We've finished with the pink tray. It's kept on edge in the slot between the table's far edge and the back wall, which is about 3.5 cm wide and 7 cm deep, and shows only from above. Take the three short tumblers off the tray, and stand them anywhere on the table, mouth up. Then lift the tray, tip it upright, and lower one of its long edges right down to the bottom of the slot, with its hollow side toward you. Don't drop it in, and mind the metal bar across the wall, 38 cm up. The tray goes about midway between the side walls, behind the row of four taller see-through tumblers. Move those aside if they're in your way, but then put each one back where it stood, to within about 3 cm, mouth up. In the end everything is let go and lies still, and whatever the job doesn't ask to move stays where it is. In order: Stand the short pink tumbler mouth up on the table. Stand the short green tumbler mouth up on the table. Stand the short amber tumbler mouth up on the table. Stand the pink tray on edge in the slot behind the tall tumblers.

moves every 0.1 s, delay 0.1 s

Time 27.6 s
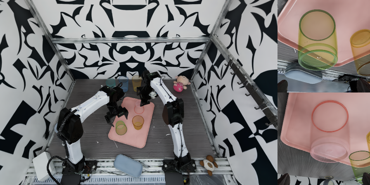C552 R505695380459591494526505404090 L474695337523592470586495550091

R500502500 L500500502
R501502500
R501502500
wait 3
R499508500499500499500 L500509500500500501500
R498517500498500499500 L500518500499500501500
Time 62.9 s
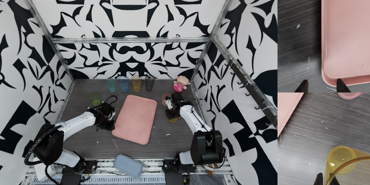C552 R560705355494596529595497530007 L456717336519598509595484473036

R500517504 L506519510504502498500
R500515504 L505517509504502498500
R500510503 L504514507503502498500
R500508502 L504512507502502499500
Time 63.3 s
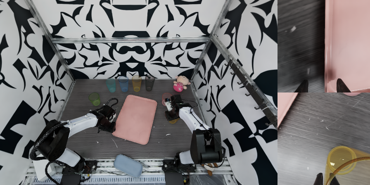C552 R560709355494595530595496530007 L456724337519598510595484472036

R500507500498499500533 L504507507502501499488
R499507499498499500533 L503506506502501499488
R499507499498499500524 L502506504501501499481
R499506498 L501506502500501500487
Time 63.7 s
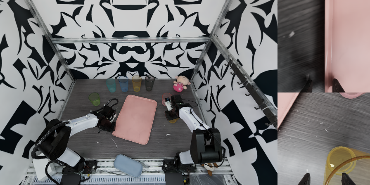C552 R560709356494595531595496530038 L457725338520597511595484472022

R499495498 L501506502500501500481
R499483499 L501506502500501500487
R496464504497495499500 L498506502
R492449511497490499500 L498506501
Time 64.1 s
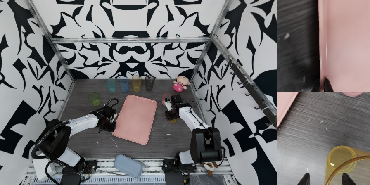C552 R560708356494595530595496531039 L458725338522597511594482471004

R481457523495477497500 L492501506500505502500
R472475527490466496500 L487495510500510502497
R461498528486456495500 L478493519500519502497
R456508528486451495500 L471492526500525501497
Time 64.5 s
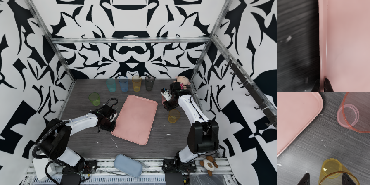C552 R555695369490596527586494550039 L457725339522597510593482467004

R454514525488448497500 L471492530500531501497
R453516524489447498500 L475493530500535501497
R452523518490446500500 L483494530500537500497
R451528513489446501500 L487494530499538500497
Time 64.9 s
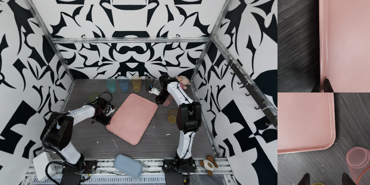C552 R540701384484598512552498585039 L447724351522597506583484447004

R458527501490453502500 L492494530499539499497
R466523494491461502500 L495494531499538499497
R481510485492475501500 L500494530498538499497
R491500486494485501500 L503493531498537499497
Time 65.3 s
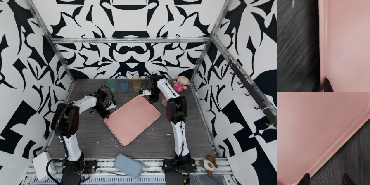C552 R528711390481598500514503599039 L445725362522597499565484425004

R496495486495492501500 L507493531498536499497
R497496487495496500500 L510493529498535499497
R498497488495498500500 L514493528497535499497
R498497489495498500500 L517494527497535499497
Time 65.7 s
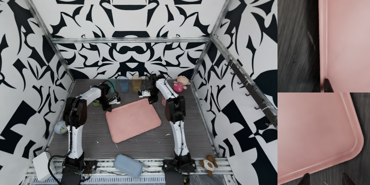C552 R527711389480598496502504600039 L448725378521597492534485407004

R497497490496499500500 L518494518497531500497
R497499493497499500500 L516494509496526500497
R498502494 L509494498496518500497
R499502497 L502494493496511500497
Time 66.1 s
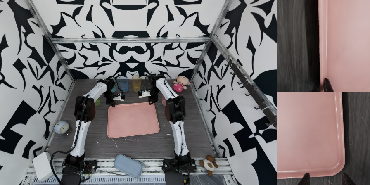C552 R526710387480598493501507600039 L455725388518597487508485401004

L498495490496507500497
L498495492497505500497
L498495493497503500497
L498495493497503500497
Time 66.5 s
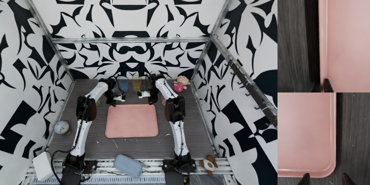C552 R526710386480598492501508600039 L455725388518597486502485401004

L499495494497502500497
L500496495
L500497496
L500499496
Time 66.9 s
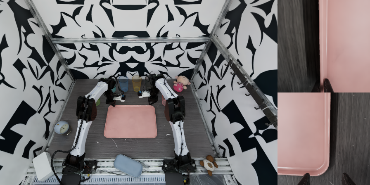C552 R526710386480598492501508600039 L455724387517597484499484401004

L501499497
L501500497
L501500497
L501500498
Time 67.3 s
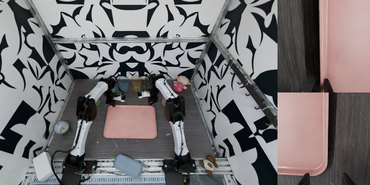C552 R526710386480598492501508600039 L454724387516597484499484401004

hold
hold
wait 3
R499507500497501499500
R498513499495501499500
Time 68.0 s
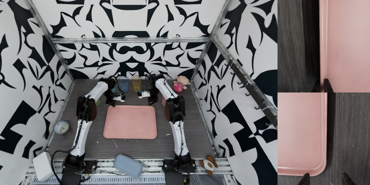C552 R526711386480598492501508600039 L454723386517597483499483401004

R497523499493502498500
R497527497491502498500
R497522498494502498500
R497517498496501499500
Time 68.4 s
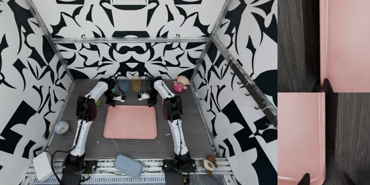C552 R526720386482597485502516599039 L455723386517597483499483402004

R497511498
R497511499
R497511498
R497509499
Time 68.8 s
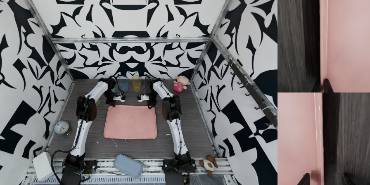C552 R526725386483597482502518598039 L455723386517597483500483402004

R497509499500500500484
R497509499500500500484
R497508497499500500479
R498508494497500499488
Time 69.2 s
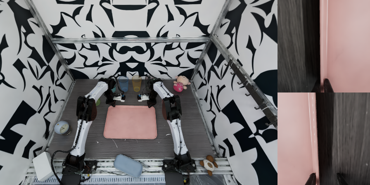C552 R526725387482597485502516599021 L455723386517597483500482402004

R499508494497500499481
R499508497499500499487
R499509500
R499509501
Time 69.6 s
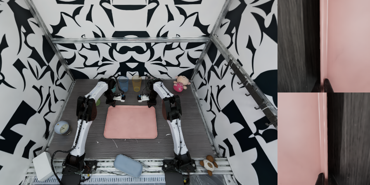C552 R526725385482597482502519598004 L455723386517597482501482402004

R499495502503500499500 L499494502503500500497
R499481504505500499496 L499488503506500500497
R499461507512500499496 L499466506512501500497
R499440509518500499496 L499441509518501501497
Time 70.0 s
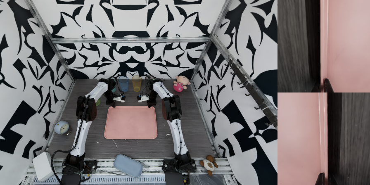C552 R525725385482597482502518598004 L455725386518597482501482402004

R499415514527501499496 L500416515528501501497
R500397518535501499496 L501398518536501501497
R501389519540500499496 L501390519541501501497
R501390519543501499496 L502391521544501501497
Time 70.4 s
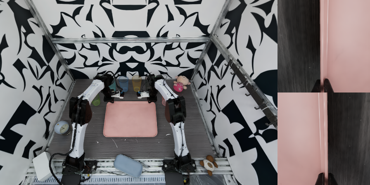C552 R525706387482598502502498600004 L454705387518598502501502400004

R502393520544501499496 L502394522545501502497
R501394522546501499496 L502395524547501502497
R501391522549501499496 L501392523550501502497
R500387520553501499496 L501387521554501502497
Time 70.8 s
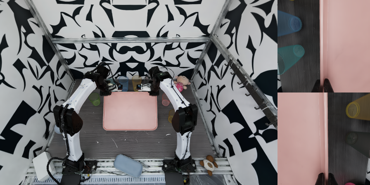C552 R525678389482591537502463593004 L454678389518591537501537407004

R500381518558501499496 L500381519559501502497
R499373517562500499496 L501374519563500502497
R499369518566500499496 L501370520567500502497
R499366518568500500496 L502366520570500502497
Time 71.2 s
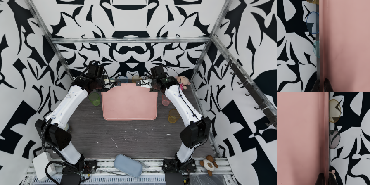C552 R524655391482568571501428569004 L453654390518568571501572430004

R499375518570500500496 L502375521572500502497
R499381517572500500496 L502381520574500502497
R500394513566501500496 L502394516567500501497
R500400508561501500496 L502401510563500501497
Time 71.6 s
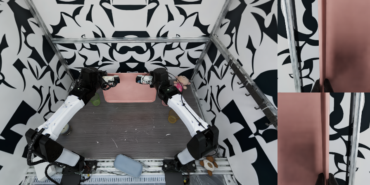C552 R524638397483528594501404529004 L453638396518529594500596470004

R499408498549500500496 L502408501551500501497
R499418492538499500496 L502418494540500501497
R499432489528499500496 L502430491530500501497
R499445488522499500496 L502444490524500501497
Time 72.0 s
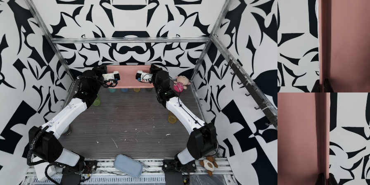C552 R524627401484498599500400498004 L453627400518499598500600501004

R498454489518499500496 L502452490520500501497
R498458489516499500496 L502456491518500501497
R499462489514499500496 L502460491516500501497
R499467490512499500496 L502465492514500501497
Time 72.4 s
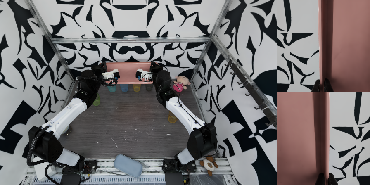C552 R524622401484490598500400490004 L453622400518492598500600509004

R498473491509499500496 L502471492512500500497
R498478491507499500496 L502476493509500500497
R498484493504499500496 L501482494506500500497
R497490495 L500487495504499500497
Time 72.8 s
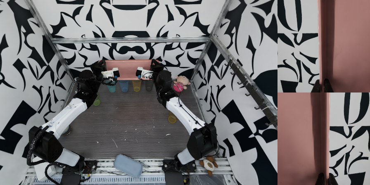C552 R525616400484483597500402482004 L454617399518483597500599517004

R496495497 L500492497
R497499498 L500496499
R497503500
R497504500
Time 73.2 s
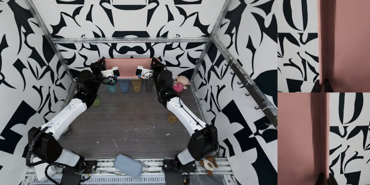C552 R525613399484480597500402480004 L454613398517480596500598520004

R497505500 L500502501
R497505501 L500502501
R497505513500499500496 L500503514500500500497
R497506526501499500496 L500504527502500500497
R496511551503499500496 L500509552504501500497
R496520573504499499496 L500519573504501500497
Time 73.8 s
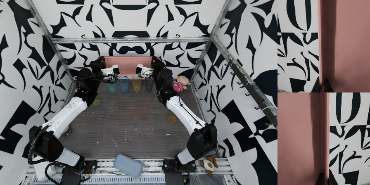C552 R525610401485477596500403477004 L454610401516476596499597524004

R497531584503498499496 L501532582
R498536582 L502537581499503499497
R499539575498498499496 L502541574496504499497
R499540570495498499496 L502542569493504499497
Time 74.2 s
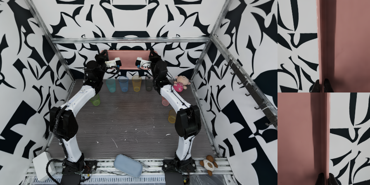C552 R524618427485476596501403476004 L453618427515474595498596527004

R499546563492498499496 L502548561490504499497
R500555559488498499496 L503557557486504499497
R501565552485498499496 L503567552483504498497
R501571549483498499496 L503573548481504498497
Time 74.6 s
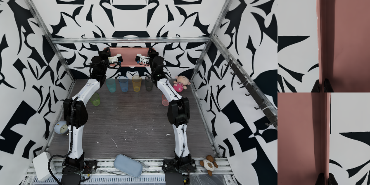C552 R524627446485478597501402478004 L453626445515476596498597524004

R501571542483498499496 L503573541481504498497
R500568537484498499496 L502570536482504498497
R501562530486498499496 L502564529484504498497
R501557525487498499496 L503559524485504498497
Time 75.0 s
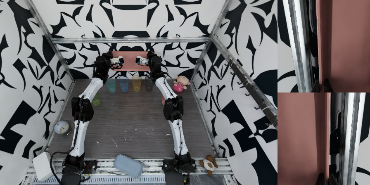C552 R524642457485490598500400490004 L453642457515488598498599512004

R502554520488498500496 L503555519486503498497
R502551517489498500496 L503552516487503498497
R502550515489498500496 L502551514487503498497
R501549514490498500496 L501550512488503498497
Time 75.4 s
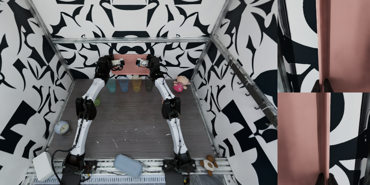C552 R524653462485499599501400499004 L453652462515497599498600504004

R501548512490498500496 L501549510488503498497
R501547510490498499496 L501549509488503498497
R502544509491498499496 L502546507489503497497
R502542508492498499496 L502544506490503497497
